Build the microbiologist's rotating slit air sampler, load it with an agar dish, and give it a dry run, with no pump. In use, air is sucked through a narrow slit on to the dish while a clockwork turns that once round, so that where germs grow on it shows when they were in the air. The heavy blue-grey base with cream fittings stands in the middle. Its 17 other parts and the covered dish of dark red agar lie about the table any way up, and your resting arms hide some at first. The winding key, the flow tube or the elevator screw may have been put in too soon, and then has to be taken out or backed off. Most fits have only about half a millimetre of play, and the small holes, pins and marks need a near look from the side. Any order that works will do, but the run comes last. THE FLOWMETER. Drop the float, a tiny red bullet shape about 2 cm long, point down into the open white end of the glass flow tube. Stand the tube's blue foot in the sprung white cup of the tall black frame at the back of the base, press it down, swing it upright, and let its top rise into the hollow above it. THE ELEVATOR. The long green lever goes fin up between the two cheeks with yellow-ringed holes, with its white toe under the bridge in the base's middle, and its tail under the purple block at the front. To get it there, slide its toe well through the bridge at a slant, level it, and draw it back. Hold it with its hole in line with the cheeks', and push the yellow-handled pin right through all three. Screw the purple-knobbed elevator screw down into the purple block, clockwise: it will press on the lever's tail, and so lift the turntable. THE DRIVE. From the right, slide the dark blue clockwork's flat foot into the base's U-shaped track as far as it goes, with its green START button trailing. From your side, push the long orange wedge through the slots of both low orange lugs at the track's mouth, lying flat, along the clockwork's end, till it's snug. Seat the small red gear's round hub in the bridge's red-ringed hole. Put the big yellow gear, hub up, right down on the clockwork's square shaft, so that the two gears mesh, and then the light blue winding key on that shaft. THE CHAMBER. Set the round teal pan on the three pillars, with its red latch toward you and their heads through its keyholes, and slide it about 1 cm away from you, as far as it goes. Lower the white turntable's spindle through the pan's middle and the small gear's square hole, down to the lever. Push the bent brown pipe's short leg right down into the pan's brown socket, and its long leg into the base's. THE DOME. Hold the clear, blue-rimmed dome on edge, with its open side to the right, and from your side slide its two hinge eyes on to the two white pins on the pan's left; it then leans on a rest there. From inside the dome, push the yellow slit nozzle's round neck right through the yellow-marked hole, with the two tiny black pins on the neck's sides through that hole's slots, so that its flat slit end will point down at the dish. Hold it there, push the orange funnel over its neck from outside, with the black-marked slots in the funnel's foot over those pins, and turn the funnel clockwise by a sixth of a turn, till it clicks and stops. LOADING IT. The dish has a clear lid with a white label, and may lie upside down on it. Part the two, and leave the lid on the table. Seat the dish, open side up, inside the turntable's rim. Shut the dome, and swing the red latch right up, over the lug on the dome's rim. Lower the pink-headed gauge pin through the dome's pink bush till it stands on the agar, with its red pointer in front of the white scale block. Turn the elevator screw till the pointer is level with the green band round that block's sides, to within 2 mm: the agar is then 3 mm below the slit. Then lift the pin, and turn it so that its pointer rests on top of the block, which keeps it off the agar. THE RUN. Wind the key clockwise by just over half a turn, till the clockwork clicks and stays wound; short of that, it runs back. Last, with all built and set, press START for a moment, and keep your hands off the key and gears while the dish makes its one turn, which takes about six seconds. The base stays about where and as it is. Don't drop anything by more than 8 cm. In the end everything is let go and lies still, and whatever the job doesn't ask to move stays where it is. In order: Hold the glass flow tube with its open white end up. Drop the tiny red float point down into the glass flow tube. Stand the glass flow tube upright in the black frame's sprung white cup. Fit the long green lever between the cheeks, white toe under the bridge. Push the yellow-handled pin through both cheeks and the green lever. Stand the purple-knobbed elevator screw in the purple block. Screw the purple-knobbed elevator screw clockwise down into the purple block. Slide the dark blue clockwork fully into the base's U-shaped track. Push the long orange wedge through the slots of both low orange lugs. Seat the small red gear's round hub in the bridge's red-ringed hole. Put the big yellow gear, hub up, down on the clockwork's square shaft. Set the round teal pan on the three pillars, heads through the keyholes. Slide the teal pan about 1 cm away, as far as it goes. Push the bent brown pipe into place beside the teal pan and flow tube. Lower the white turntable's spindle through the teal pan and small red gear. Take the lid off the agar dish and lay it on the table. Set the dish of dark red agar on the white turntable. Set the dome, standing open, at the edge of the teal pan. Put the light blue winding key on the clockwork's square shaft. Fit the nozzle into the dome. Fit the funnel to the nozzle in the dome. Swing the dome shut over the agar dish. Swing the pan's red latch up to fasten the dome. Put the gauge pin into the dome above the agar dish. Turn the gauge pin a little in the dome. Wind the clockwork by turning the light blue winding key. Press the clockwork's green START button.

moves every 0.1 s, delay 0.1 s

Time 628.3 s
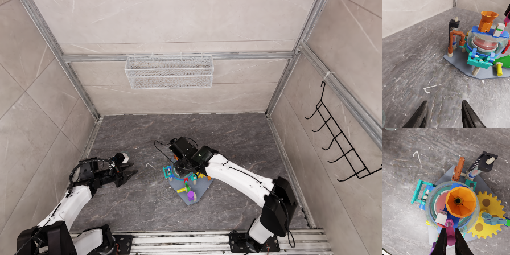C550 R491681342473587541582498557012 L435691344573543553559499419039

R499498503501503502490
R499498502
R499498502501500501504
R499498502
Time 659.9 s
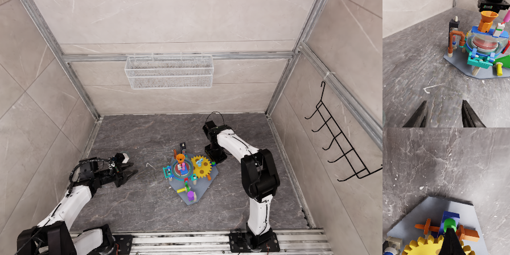C550 R531708360501600505551504414000 L435691344573543553559499419039

R500497500
R500497500
R500497500
R500497500
R500497500
R500497500
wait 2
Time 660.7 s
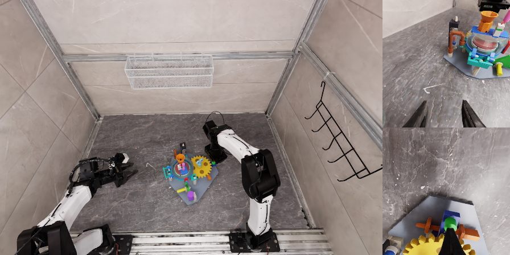C550 R531707361501600505551504414000 L435691344573543553559499419039

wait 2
R499502498
R498505497
R498508497
R498510498
R497511500
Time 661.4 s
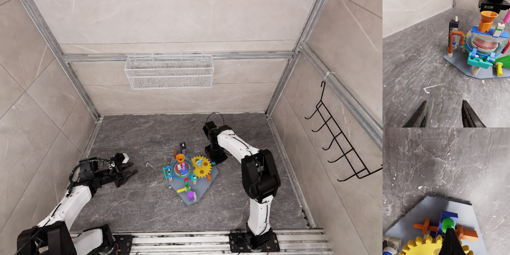C550 R531708359501600504551503414000 L435691344573543553559499419039

R497511501
R497509502
R497510501
R497512501
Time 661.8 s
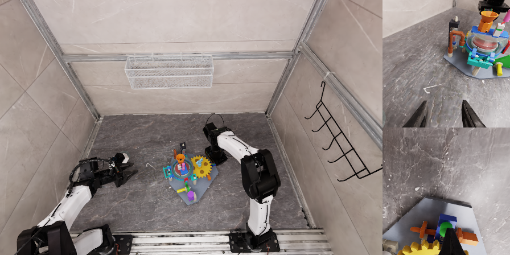C550 R531710359501600505551503414000 L435691344573543553559499419039

R497512501
R497510501
R497510501
R497509501
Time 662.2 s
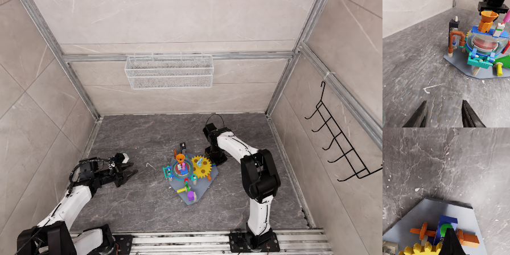C550 R531711359501600505551504414000 L435691344573543553559499419039

R497509501
R497506500
R497503500
R498500500
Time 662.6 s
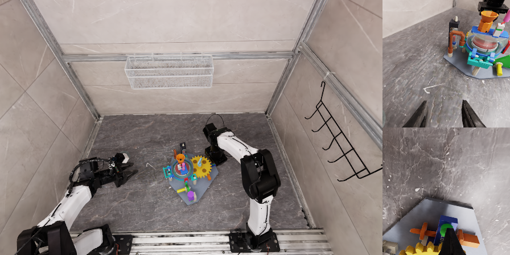C550 R531711359501600505551504414000 L435691344573543553559499419039

R498497500
R497494500
R497493500
R497491501
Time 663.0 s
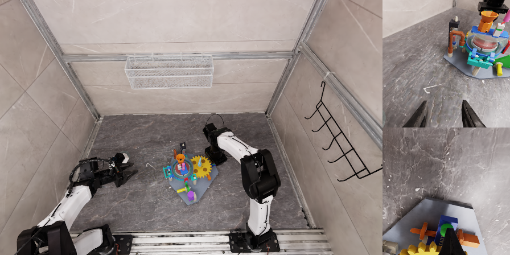C550 R531711359501600505551504414000 L435691344573543553559499419040

R498488501
R499485501
R499484501
R499484501
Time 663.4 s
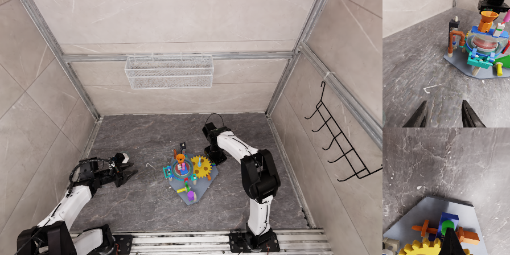C550 R530709360501600505551504414000 L435691344573543553559499419040

R499487500
R500489500
R500490500
R499490500
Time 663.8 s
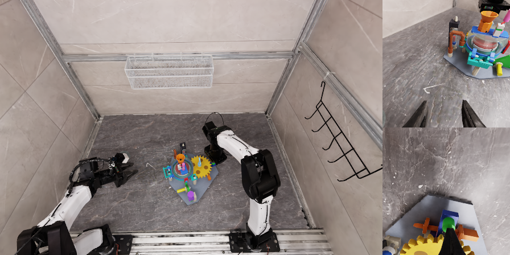C550 R530708360501600505551504414000 L435691344573543553559499419040

R500490501
R499490501
R499492501
R500494500
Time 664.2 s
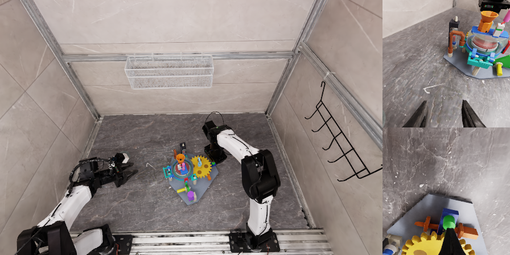C550 R530707360501600505551504414000 L435691344573543553559499419040

R500497500
R500498500
hold
hold
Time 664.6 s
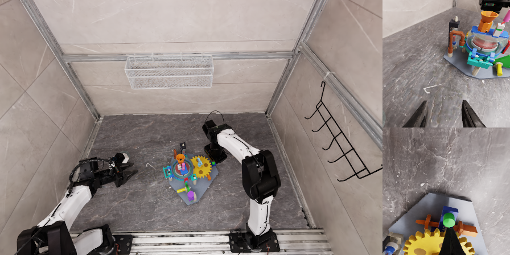C550 R530706360501600505551504414000 L435691344573543553559499419040

hold
hold
hold
hold
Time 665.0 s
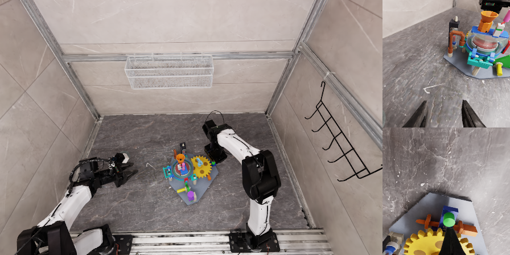C550 R530706360501600505551504414000 L435691344573543553559499419040

hold
R500494500
R500489500
R502484499503494500500
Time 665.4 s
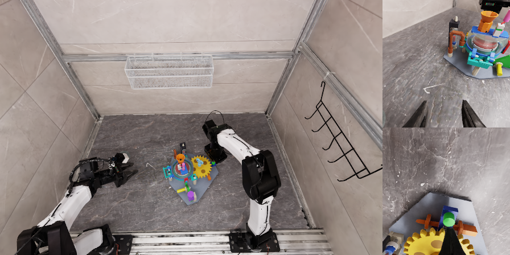C550 R530705360501600505551504414000 L435691344573543553559499419040

R504483498507489499500
R508484499516477498500
R511488501524467496500
R511490507531458495500
